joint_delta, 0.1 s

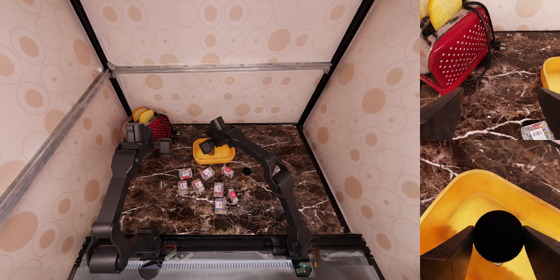R joints 36 131 118 -38 0 0, 480 47 134, 50 38 -78, 59 -80 -1, 39. L joints -1 70 74 -43 -1 0, 354 301 290, 78 1 -62, 0 -100 -2, 63. Camera -124 55 876, 64 0 -77, -1 -100 -1

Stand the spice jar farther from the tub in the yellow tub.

R500505479527499501488
